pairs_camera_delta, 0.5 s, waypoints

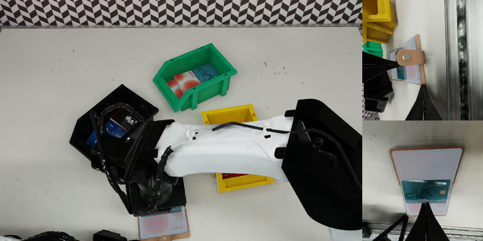R -44 174 711, 0 52 85, 99 -12 7, 0. L -90 245 688, 43 -8 90, -2 100 10, 0. Camera 715, 0 -58 -81

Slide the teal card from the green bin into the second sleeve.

R: position x=+0 y=+2 z=-1 rotation rx=-0.8 ry=+0.1 rz=-0.1 | L: position x=+15 y=-5 z=-9 rotation rx=-0.5 ry=+3.2 rz=-3.0
